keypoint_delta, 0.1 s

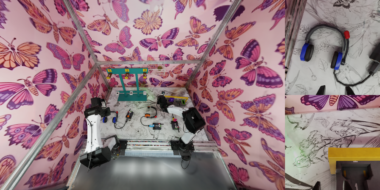R 198 758 554, 9 51 85, 99 2 -12, 26. L -337 655 329, -10 91 41, 97 0 25, 23. Camera 872, -2 78 63, 100 2 0

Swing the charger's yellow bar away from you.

R499519524508504496499503497 L500500500504500502495500500
